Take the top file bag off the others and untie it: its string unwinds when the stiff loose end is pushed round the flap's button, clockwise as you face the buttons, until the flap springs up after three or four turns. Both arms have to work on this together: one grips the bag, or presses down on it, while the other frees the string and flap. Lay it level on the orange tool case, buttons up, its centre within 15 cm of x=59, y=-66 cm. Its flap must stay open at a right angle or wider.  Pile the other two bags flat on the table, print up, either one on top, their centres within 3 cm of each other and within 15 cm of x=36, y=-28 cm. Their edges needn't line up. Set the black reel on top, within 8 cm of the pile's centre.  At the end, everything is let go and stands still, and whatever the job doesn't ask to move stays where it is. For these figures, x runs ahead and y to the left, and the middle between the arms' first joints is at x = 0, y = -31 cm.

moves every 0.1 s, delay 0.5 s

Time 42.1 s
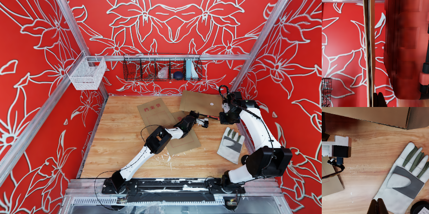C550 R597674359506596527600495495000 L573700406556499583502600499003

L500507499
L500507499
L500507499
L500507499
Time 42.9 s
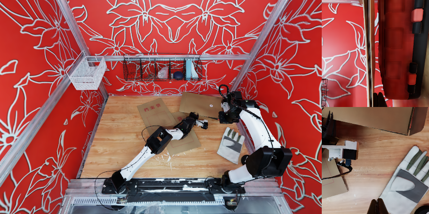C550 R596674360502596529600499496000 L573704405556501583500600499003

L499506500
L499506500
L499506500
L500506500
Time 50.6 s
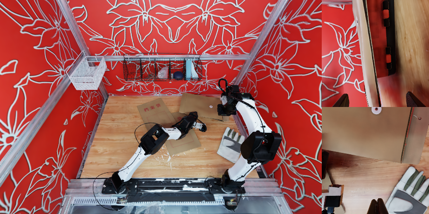C550 R599676377503595532600498494000 L565706395554527580484596478069

L438498494461484472500
R479504511503497501500 L440522489459483469500
R459508522505493501500 L445531487459483466500
R442511532508491502500 L448525487461482463500
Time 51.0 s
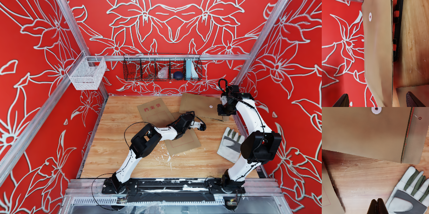C550 R599676377503595532600498494000 L557691388554531578497594465069

R439511538510491502500 L450514488464481460500
R443509540511493502500 L450505489466479459500
R444506542512494503500 L452501490468479457500
R444502545514494503500 L453501490468479457500
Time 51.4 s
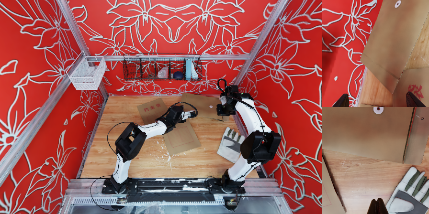C550 R596677378502595532600499496000 L539683390551538577532574441069

R443497548516494503500 L453503491468479457500
R442494549517493503500 L453504490468480457500
R441494549516493503500 L454504489468480457500
R441495548516493504500 L455504488469480458500
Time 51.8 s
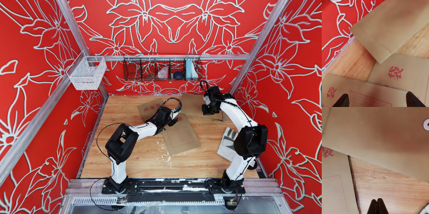C550 R574684386496594535599501511000 L522688388551545573567532433069

R441496548515493504500 L456504488469480458500
R441496546515493504500 L456505488469481458500
R440496547515492504500 L455507488468481457500
R441500544515492503500 L455515488469482459500
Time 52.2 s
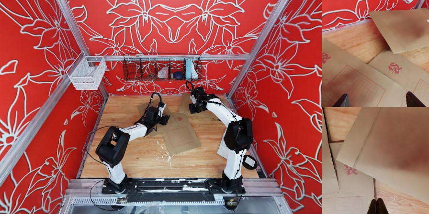C550 R555690396489590541598502522000 L506689388552545572585481450069

R442504543514492503500 L457523487470483461500
R447516539513492502500 L463532486475487468500
R452525536512493502500 L469538487479490473500
R468530526510495501500 L473544488481493477500
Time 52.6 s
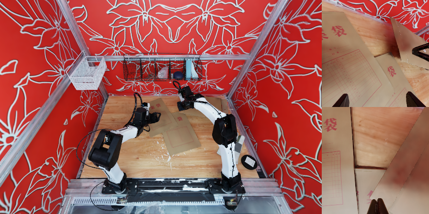C550 R534694408482586548595502532000 L490690388554544572575437483069

R479529521508497501500 L474547488482494479500
R491521516508499502500 L483531489488497486500
R496517516508500502500 L494516490493499492500
R498508513507500502500 L502505490497502496500
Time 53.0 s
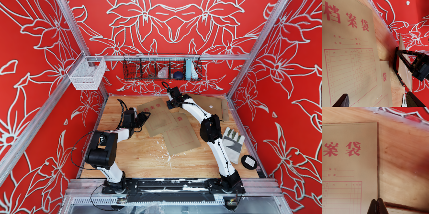C550 R515701419474580554591501541000 L474696387555542572547413515069

R498497513507500502500 L502505491498502498500
R498491513507500502500 L502508490497501499500
R499492511506500501500 L502509490497501500500
R500494509505500501500 L501509491497501500500
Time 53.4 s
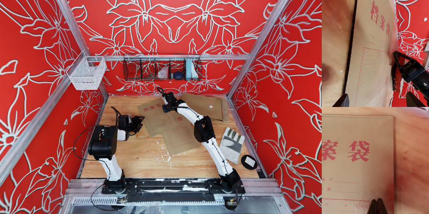C550 R509715422472579554589500545000 L466708386556543571528410533069

R500495508504501501500 L500506494
R501496507503501501500 L500503497
R502498505 L500502498
R502499503 L500502498
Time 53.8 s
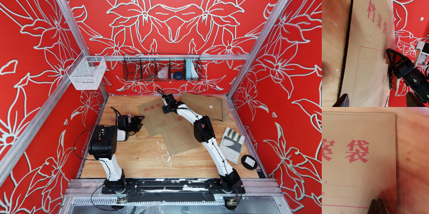C550 R508717423471578556589500545000 L466707386558541570525409532069

L499502499
hold
hold
hold
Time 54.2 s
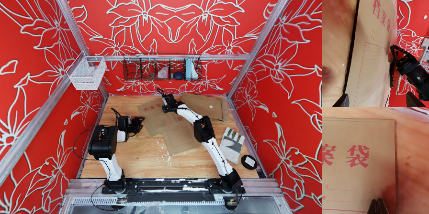C550 R507716424470576558589500546000 L467708384559542569525409533069

hold
hold
hold
hold
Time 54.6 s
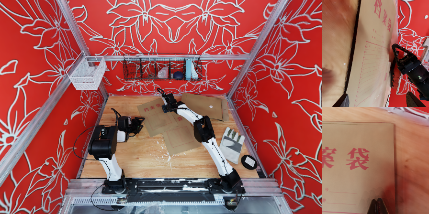C550 R507715425470575559589500545000 L467709384559542569525409534069

hold
R500505500 L500503500
R501511500 L501508499
R501517501 L501512498
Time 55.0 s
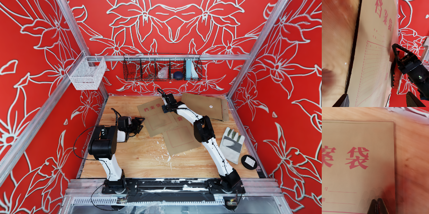C550 R507716424470575559589499545000 L467709384559543569526410534069

R501520501 L502517497500501501500
R500514503 L502513498
R501515501 L502507499
R502514499 L502503500
R502515498 L502504500
R503515498 L502506500
R503516497498500498500 L502508499
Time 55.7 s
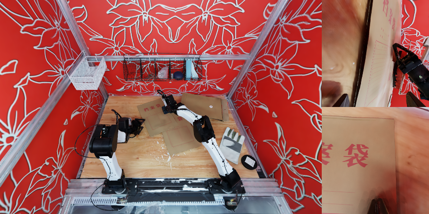C550 R507719425470575559589500545000 L467713383559544568526410535069

R503516497498500498500 L507508505
R503516497497500498500 L512508511
R504517496496500497500 L515510516
R504517495496500497500 L518512519
